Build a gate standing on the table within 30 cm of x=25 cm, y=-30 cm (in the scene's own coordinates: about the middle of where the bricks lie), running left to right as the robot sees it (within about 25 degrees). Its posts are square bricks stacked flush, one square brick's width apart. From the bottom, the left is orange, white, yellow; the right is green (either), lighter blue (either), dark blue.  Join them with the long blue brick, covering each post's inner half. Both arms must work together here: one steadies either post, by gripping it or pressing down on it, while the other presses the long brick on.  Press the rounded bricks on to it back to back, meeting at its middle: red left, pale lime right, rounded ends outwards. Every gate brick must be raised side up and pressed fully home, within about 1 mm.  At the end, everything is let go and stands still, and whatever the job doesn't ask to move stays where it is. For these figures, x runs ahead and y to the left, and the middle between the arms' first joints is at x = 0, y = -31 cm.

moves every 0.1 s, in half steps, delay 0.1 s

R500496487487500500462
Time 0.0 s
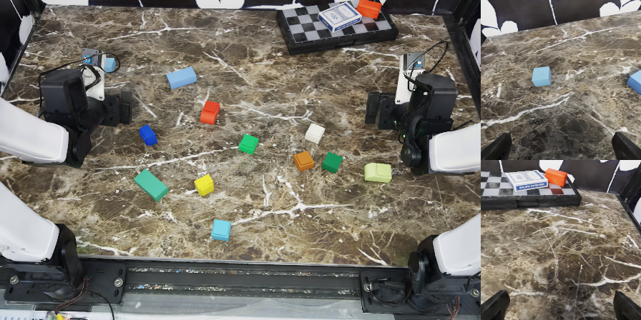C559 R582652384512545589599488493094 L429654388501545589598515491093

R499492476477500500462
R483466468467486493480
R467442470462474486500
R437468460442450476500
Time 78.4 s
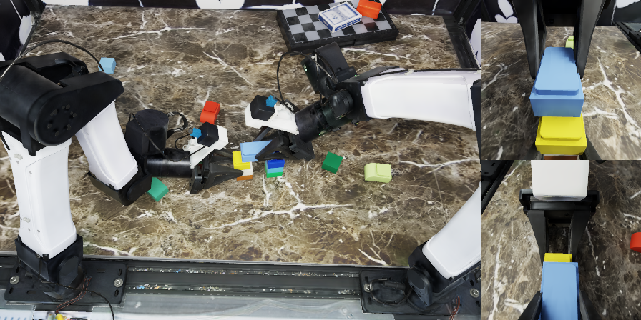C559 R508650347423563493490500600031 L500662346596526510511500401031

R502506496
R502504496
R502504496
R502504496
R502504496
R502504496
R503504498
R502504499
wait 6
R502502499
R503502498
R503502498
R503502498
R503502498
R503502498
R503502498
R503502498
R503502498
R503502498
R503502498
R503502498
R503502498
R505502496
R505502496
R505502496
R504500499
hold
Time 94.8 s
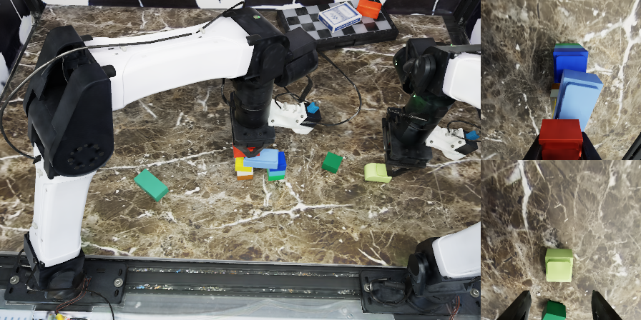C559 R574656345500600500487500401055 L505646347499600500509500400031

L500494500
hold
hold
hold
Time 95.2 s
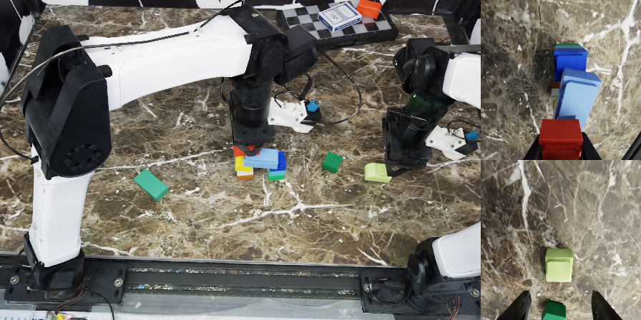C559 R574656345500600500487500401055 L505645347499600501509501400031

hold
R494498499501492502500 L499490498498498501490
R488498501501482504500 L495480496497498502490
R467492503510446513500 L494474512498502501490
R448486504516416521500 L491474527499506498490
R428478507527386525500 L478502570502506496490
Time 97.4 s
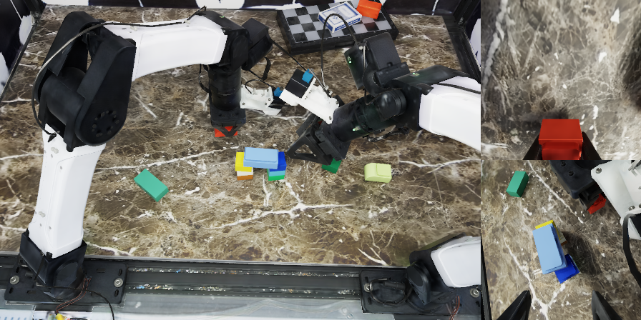C559 R523641345433573513536517592055 L495664371501600502509502400031

R448502497539454518500 L498518494
R462504494523472513500 L500506497
R473506491511484512500
R478502491507488510500
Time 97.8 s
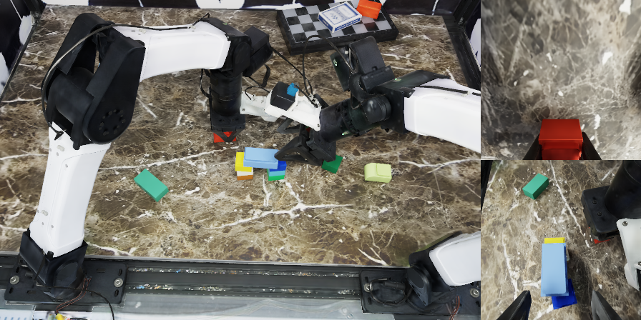C559 R517642345427568509515502599055 L494668370499600500509500400031

R484500492504492509500
R486498491503492508500
R486498491503494508500
R486498491503494508500
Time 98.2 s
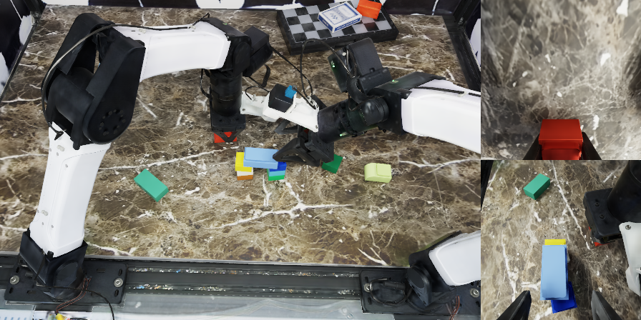C559 R517643345427568509513501599055 L494668370499600499509499400031

R487498493502494509500
R491496494502494509500
R493496498502496506500
R496498498
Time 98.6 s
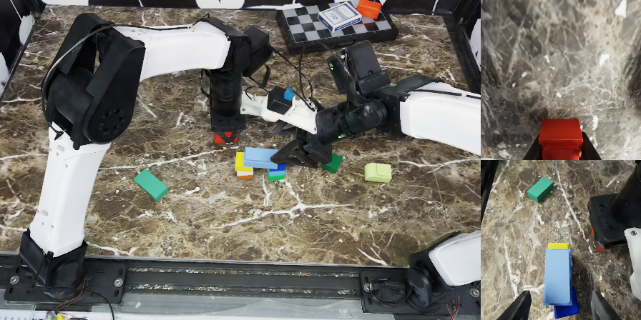C559 R515642344425566508511500599055 L494668369499600499509499400031

hold
hold
hold
hold
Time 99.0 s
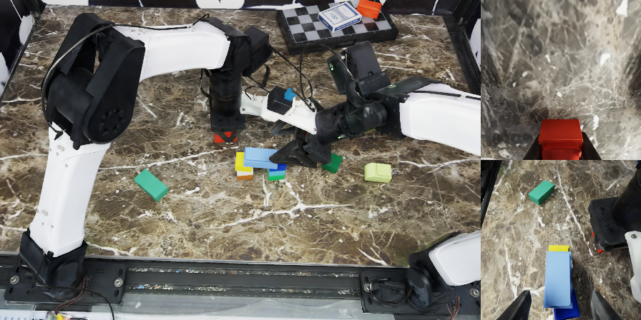C559 R515642344424565508510500599055 L494668370499600499509499400031

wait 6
R488512507503502500500 L501498502503500500519
R474522515505504504500 L501498502503500500519
R465538517504504502500 L501498502503500500518
R466548518503506500500
R474542515502506499500 L500488500
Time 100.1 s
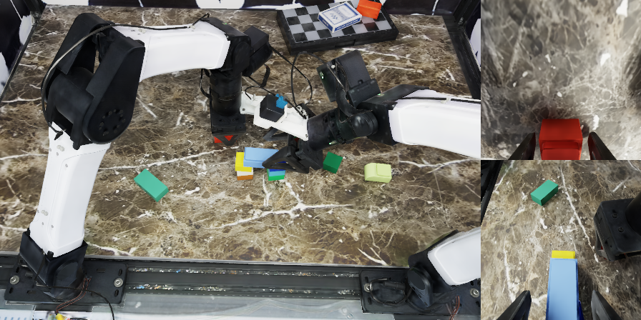C559 R511647343424564506508500600055 L494668370499600499509499400049

R483534511500504497500 L500478500
R490518513 L508458501503498485500
R495508514502506499500 L519438505506496468500
R498504514502506499500 L525418516515488433500
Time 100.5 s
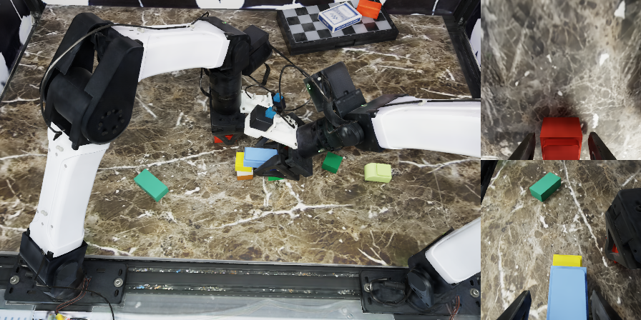C559 R508652343424565505507501600055 L495666370502600500510500400049

R500504513502506499500 L526412528522482407500
R501504512500506497500 L512414526523478392514
R503506510500506497500 L512408529525476385514
R502504509 L505426519521478399508
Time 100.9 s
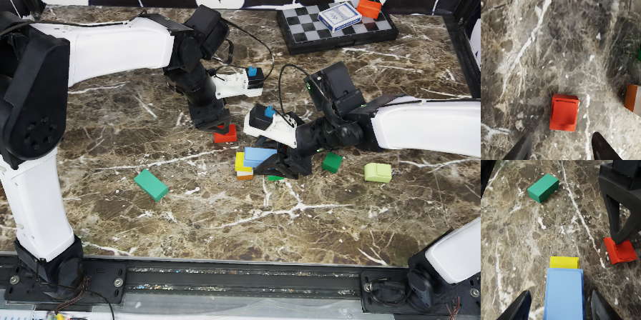C559 R508652344424565506508500600055 L490655370538592510522502403059

R502504506 L498438511517480414500
R501502504 L506456508514490439500
L511468504508496458500
L520464497509504468500
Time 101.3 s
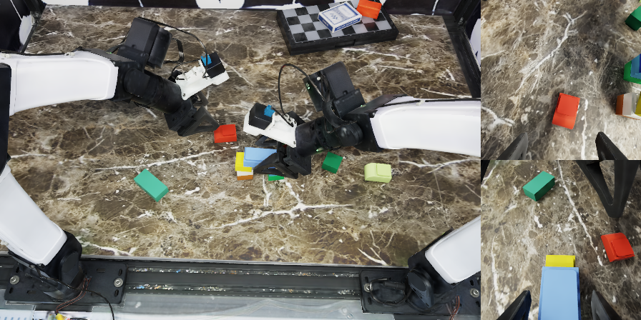C559 R508652344425565507510500600055 L486650370565573522535497406063

L519464485508510474500
L520446447518522461500
L523430417531534449500
L524468396538538444500
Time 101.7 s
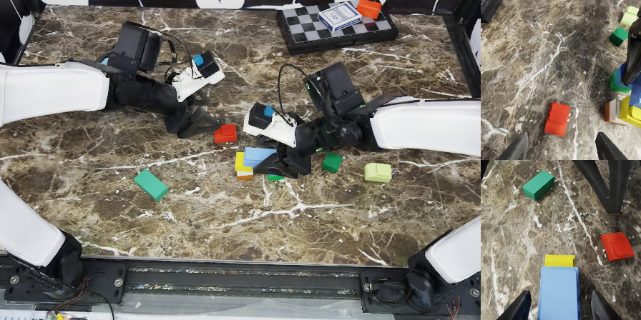C559 R508652345425565508510500600055 L487647365575563521530496405063

L530506397542538443500
L537552416526530458500
L544564436513522470500
L547536469507516480500
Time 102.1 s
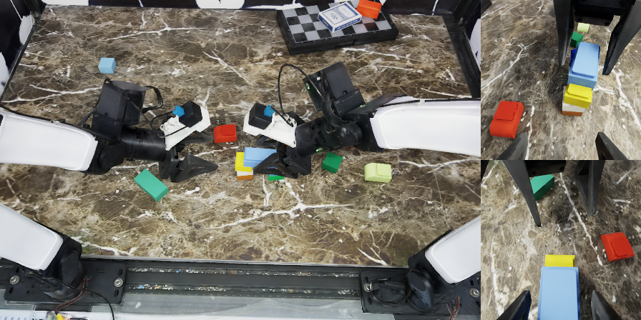C559 R508652345425565508510500600055 L488655347588546514517499401063

L540518487506510485500
L527494499509506488500
L519490498507504490500
L510490500505504494500
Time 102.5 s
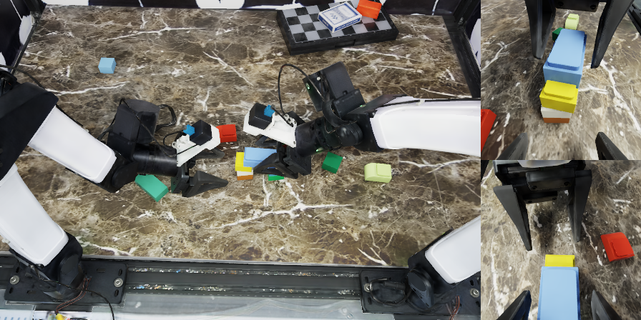C559 R508652345425565508510500600055 L492661344590542510512499401063

L508494497504502495500
L506498495
L506498495
L505502494
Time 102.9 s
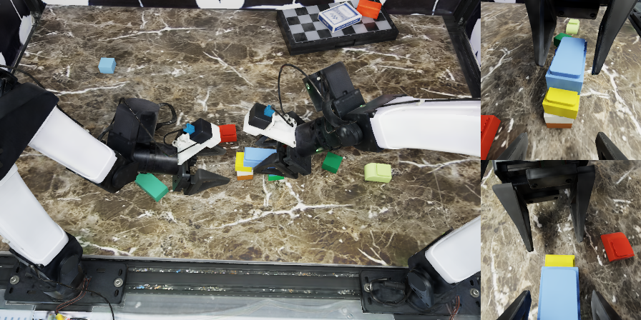C559 R508652345425565508510500600055 L493659345591540511512501401063

L502504493
L501502494
hold
hold
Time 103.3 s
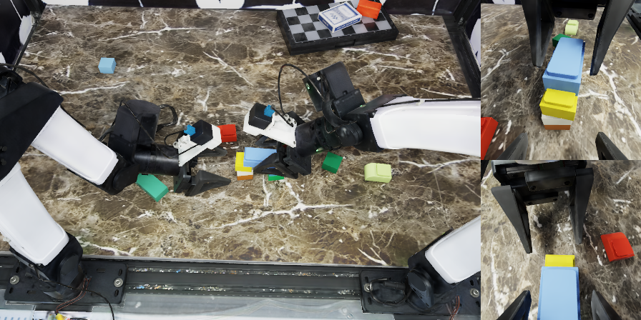C559 R508652345425565508510500600055 L493660344591540511512501401063

hold
R499498498500500500460
R499498498500500500460
R500498500500500500465
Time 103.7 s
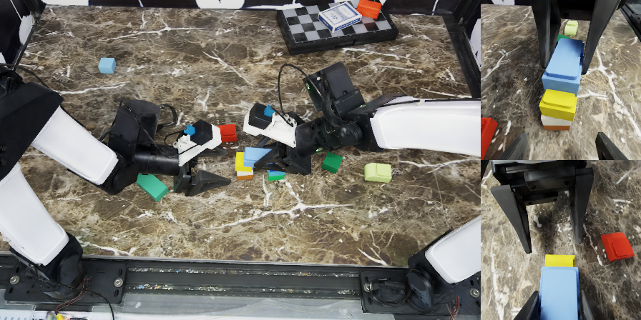C559 R508652345425565508510500600033 L493660344591539511511501401063

R500498500500500500471
R500500500500500500471
R500498500500500500471
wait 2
L514506505502500499500
L527512512505498496500
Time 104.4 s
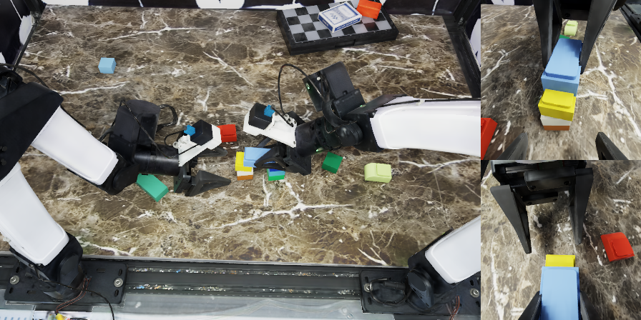C559 R508652345425565508510500600031 L494660344591539510511501401063

R500496497 L537522512
R502494496497500500490 L540522520505496496500
R501492492499494498490 L535514523508494497500
R502488489499486498490 L529508525508494497500
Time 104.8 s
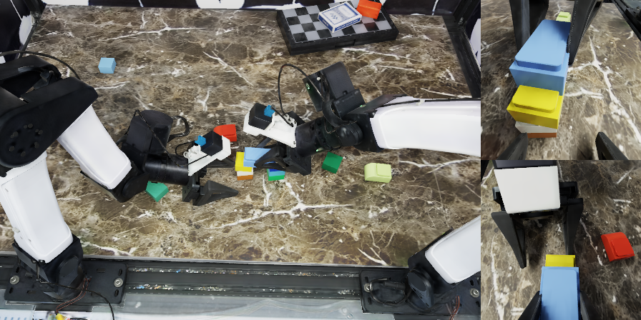C559 R508652344425565507510500600031 L498666341591540506508497400063

R502488489498478501490 L518500524508494497500
R502490489498470501490 L514494525508494497500
R498492494500470503490 L509490526509494498460
R500496497498472501490 L508492524507494500460
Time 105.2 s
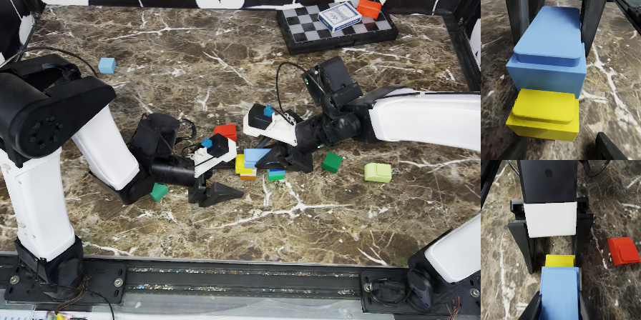C559 R508651343425566500500500600031 L500667341592540506508497400054

R499496498498480501490 L506494521507494500460
R497494502498486504490 L506494521507496500476
R497496500498492504490 L503494518504496499487
R497496500498494504490 L503496513
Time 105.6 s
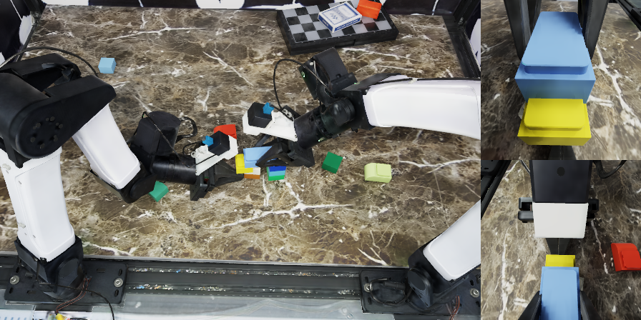C559 R508651344425566494492500600031 L501667343592539508509499400000

R497494500 L499500506
R497494500
R498494501
R497494502
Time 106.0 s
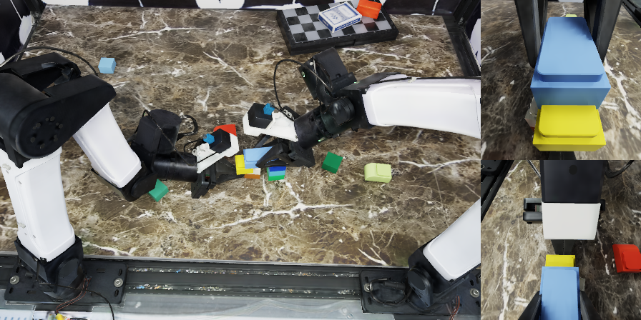C559 R508651344425566493491500600031 L501666344592539509510500400000

R498496501
hold
hold
hold
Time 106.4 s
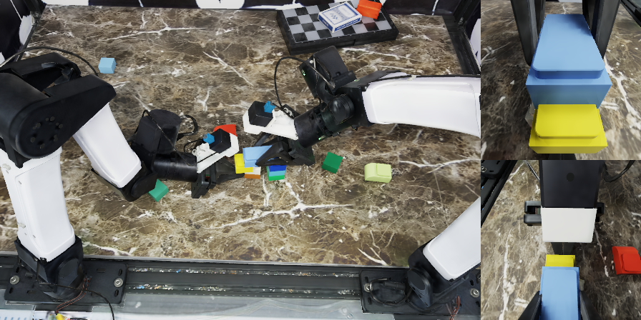C559 R508650344424565492490501599031 L501666344592539509510500400000

hold
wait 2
R505500494 L495504494498506501540
R510500487 L490506490498510501540
R520500477 L487508490497518502540
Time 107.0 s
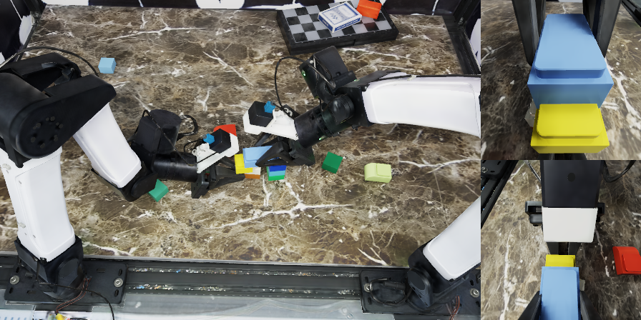C559 R508650344424565491490501599031 L501667344592539509509500400026

R529498463 L487508493495524504525
R533498457 L490506500497526502518
R530496460 L493504500496528501506
R523498470 L496502501496522501500
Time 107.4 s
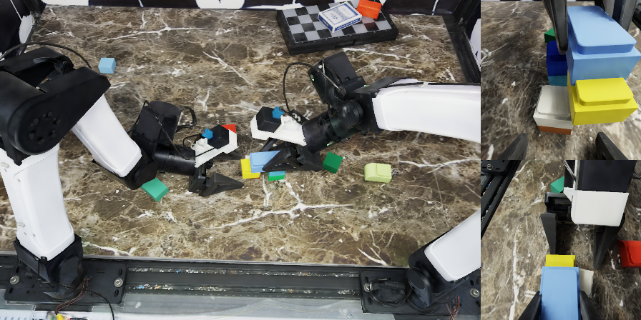C559 R512650340424565492490501600031 L500666346592539502502501400063

R518500474 L497502500496516501500
R513502480 L502504493496510501500
R509502483 L507506492496506501500
R506502485 L513506490493504500500
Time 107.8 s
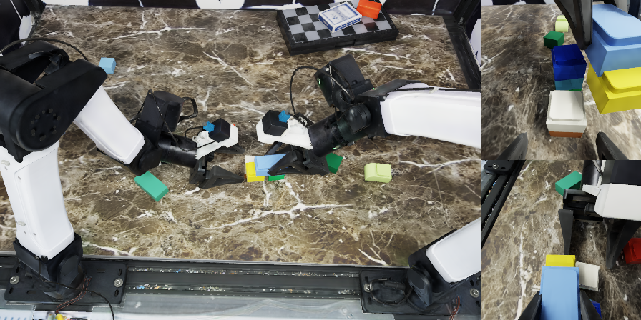C559 R513650339424565492490500599031 L501666348592539497496502400063

R506502485 L520504490494504499500
R506502485 L523502490
R506502488 L522500493
R502500493 L518500497
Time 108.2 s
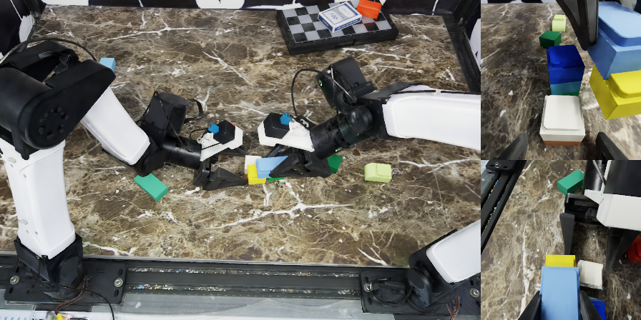C559 R514650337424565492490501599031 L503667347592539495494500400063

L513500500498500501500
L508500501
L504500502
hold
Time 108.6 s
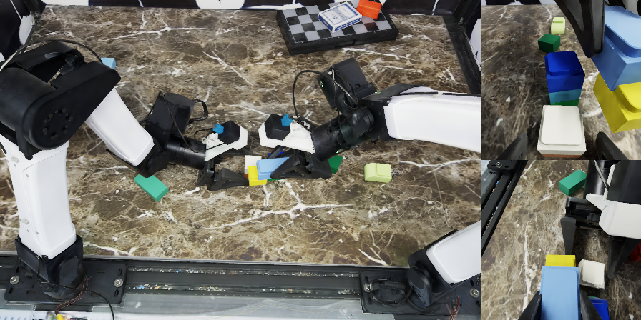C559 R514650337424565492490501599031 L505666347592538495494501400063

L500504497
L500504497
L500504497
L500504497
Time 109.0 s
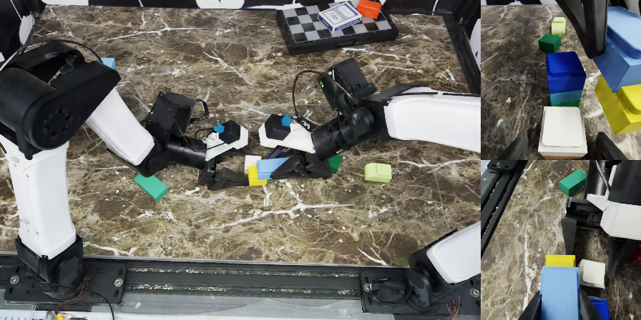C559 R514650337424565492490501599031 L505666347592539495494500400063

L499502498
hold
hold
hold
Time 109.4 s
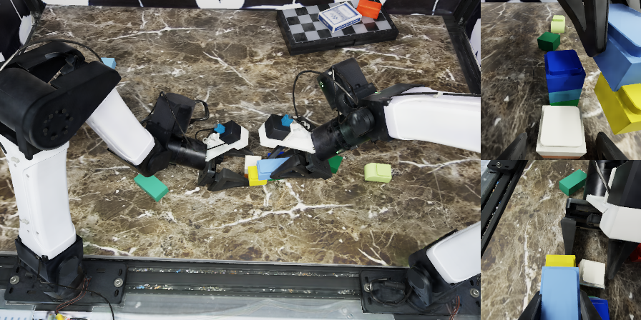C559 R514650337424565492490501599031 L505667347592539494494499400063

hold
L500498500502500499460
L500498500502500499460
L500498500502500499460
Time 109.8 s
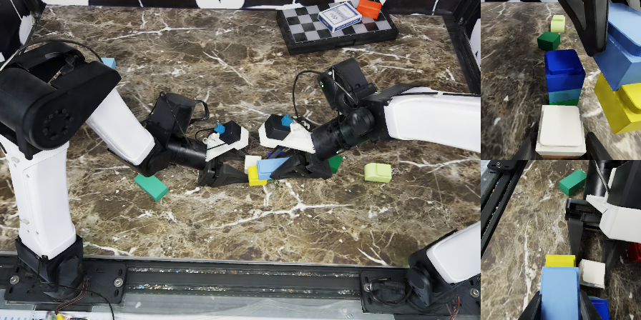C559 R514650337424565492490501599031 L505667347592539494494499400038

L500500500502500499469
L500500500502500499469
L500500500502500499469
L498496501502498499490
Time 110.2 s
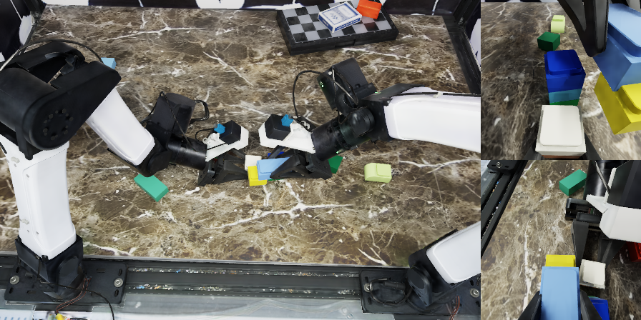C559 R514650337424565492490501599031 L505667347592539494494499400031

L497494502500496500490
L494492502502488499490
L488490501503484498490
L485488497503480498490
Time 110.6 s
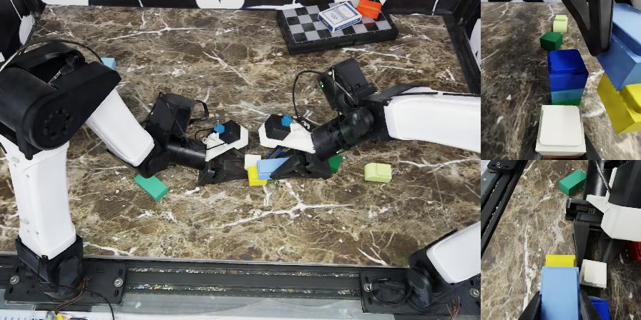C559 R514650337424565492490501599031 L505667347592539497497500400031

L484486495503476498490
L484490492502478499490
L487492493502482499490
L489496496503488500490
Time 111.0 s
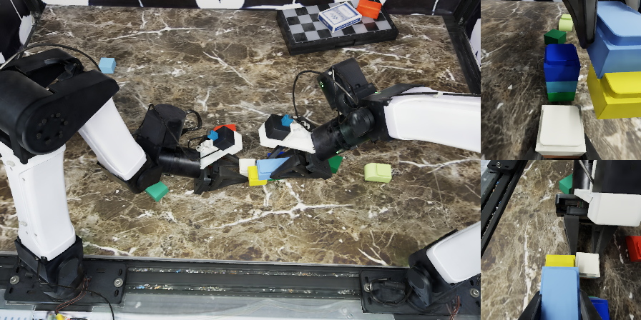C559 R514650337424565492490501599031 L502667345592539505506500400031

L491500494501492502490
L492500496
L494500495
L495500496
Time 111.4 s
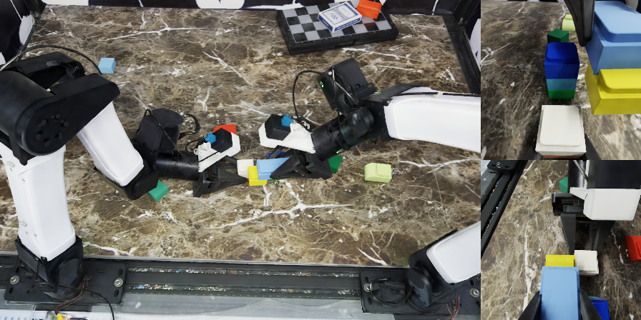C559 R514650337424565492490501599031 L502667344592539508509500400031

L495500496
L495500496
L495500496
L496500495
hold
